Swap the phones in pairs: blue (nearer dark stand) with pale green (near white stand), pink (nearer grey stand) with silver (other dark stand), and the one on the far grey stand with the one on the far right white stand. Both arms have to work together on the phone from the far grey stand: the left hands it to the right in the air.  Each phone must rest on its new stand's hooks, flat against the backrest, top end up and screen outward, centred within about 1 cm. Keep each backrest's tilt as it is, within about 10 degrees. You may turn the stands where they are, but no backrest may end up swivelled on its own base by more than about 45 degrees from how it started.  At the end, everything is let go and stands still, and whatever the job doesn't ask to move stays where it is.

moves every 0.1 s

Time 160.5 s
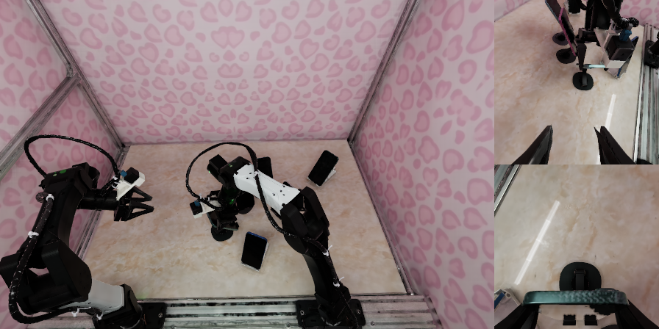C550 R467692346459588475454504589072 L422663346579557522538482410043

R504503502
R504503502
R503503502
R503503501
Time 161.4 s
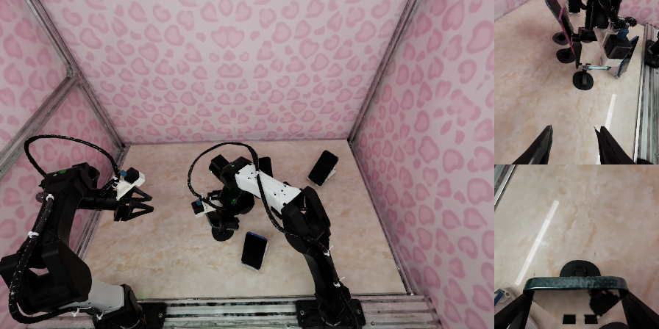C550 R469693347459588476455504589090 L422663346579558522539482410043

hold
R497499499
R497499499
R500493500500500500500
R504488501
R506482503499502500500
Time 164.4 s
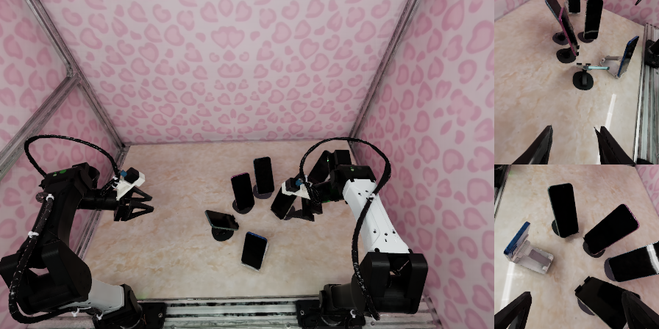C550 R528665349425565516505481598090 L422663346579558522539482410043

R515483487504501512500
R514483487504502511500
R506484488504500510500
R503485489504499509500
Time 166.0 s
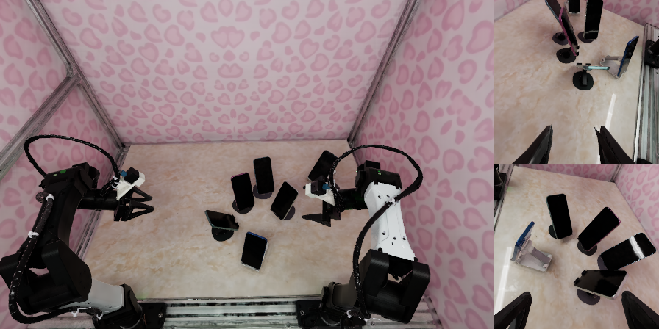C550 R539660345419553525514477596090 L422663346579558522539482410043

R497493497501500503500
R498496498
R499497500
hold
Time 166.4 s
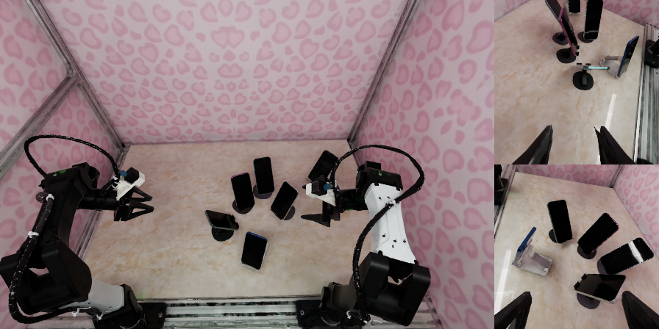C550 R538658344418551525515476596090 L422663346579558522539482410043

hold
hold
hold
hold
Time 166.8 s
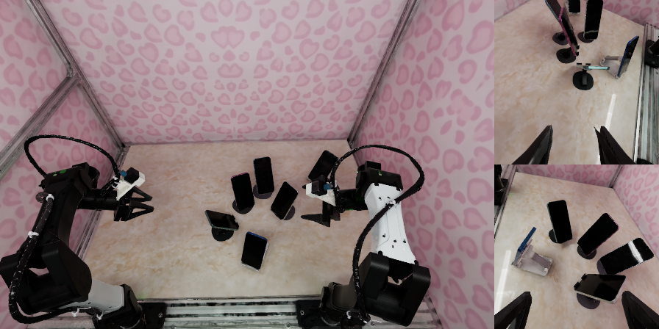C550 R538658344418551525515476596090 L422663346579558522539482410043

hold
hold
hold
hold
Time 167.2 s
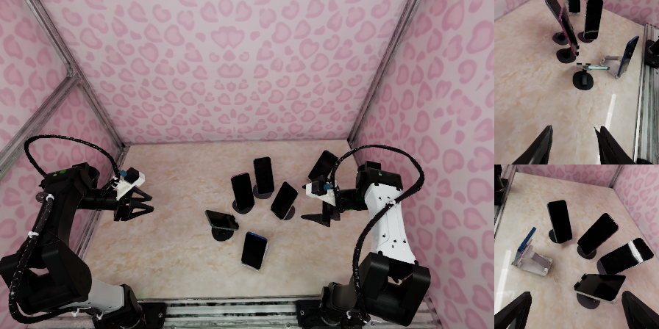C550 R538658344418551525515476596090 L422663346579558522539482410043

hold
hold
hold
hold
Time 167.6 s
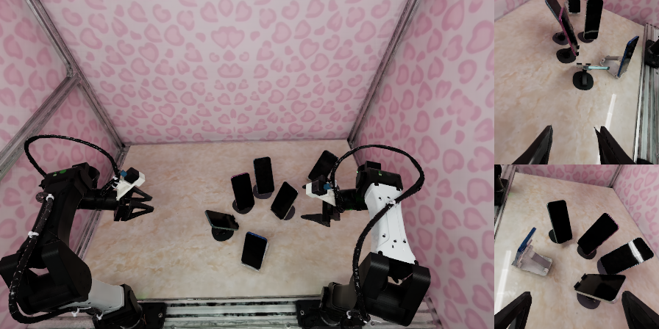C550 R538658344418551525515477596090 L422663346579558522539482410043

hold
hold
hold
hold
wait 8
done
